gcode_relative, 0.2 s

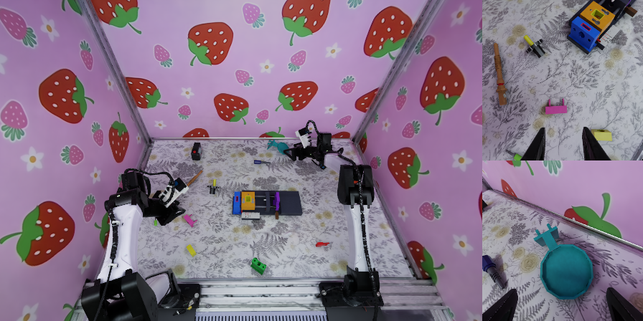R 641 -196 52, 59 68 -43, 65 -72 -25, 88. L 247 283 177, 40 -48 -78, -77 -64 0, 36. Camera -123 66 883, 64 0 -77, -1 -100 0

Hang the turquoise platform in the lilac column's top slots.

T1 G91 G1 X-0.3 Y0.0 Z0.0 A0.0 B0.0 C0.0 S88.8
T2 G91 G1 X0.2 Y-1.5 Z0.4 A-0.2 B0.2 C-0.1 S36.3
